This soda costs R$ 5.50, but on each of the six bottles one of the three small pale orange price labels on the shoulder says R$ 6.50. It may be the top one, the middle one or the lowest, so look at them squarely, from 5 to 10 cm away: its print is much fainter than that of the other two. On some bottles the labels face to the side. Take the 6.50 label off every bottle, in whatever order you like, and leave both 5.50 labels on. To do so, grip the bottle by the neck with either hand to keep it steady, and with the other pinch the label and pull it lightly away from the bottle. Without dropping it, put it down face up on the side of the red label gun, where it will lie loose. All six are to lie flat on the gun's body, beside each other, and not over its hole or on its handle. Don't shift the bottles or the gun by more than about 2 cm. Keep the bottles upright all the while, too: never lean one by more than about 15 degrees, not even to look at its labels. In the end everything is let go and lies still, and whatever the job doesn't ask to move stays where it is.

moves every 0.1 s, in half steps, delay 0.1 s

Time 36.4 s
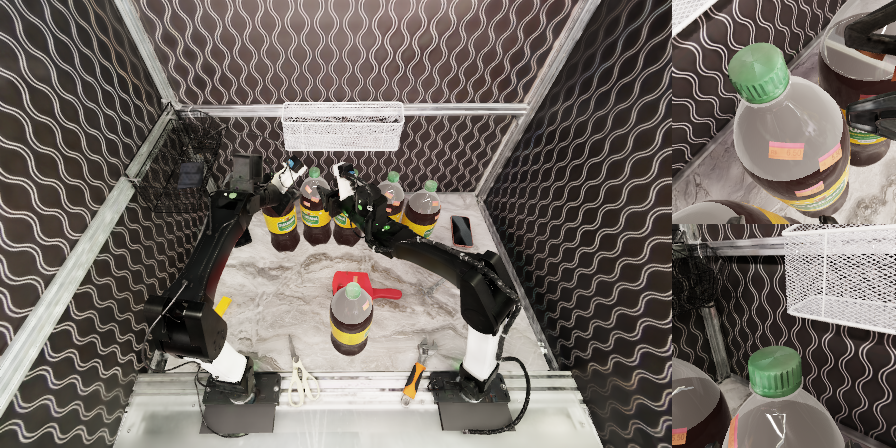C551 R492635398440503580580509560056 L471636391548554569569525432034

R499486498505500506500
R501492498
hold
hold
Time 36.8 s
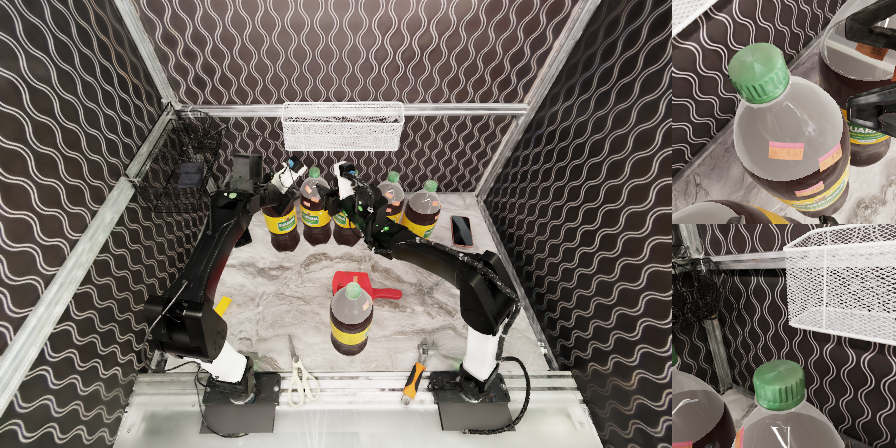C551 R492633397440499580580510560056 L471636391548554569569525432034

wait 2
R491500510
R484500520
R467496540
R455490555
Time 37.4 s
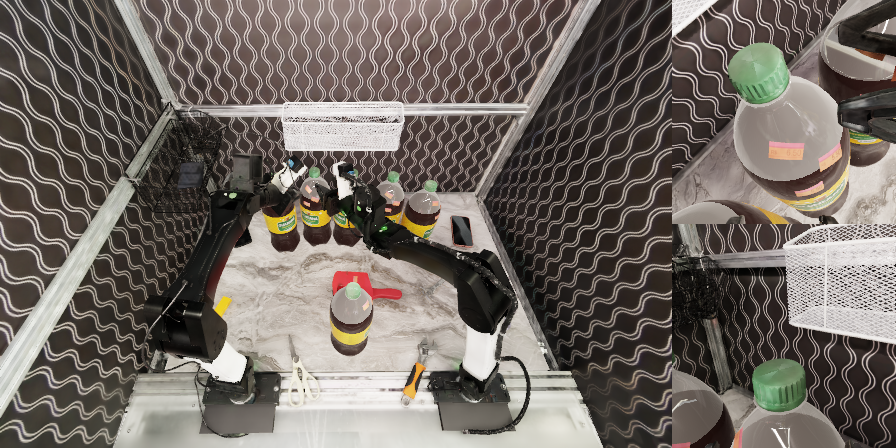C551 R490634399440499580580510560056 L471636391548554569569525432034

R457488554
R466494546
R480500534
R486502525
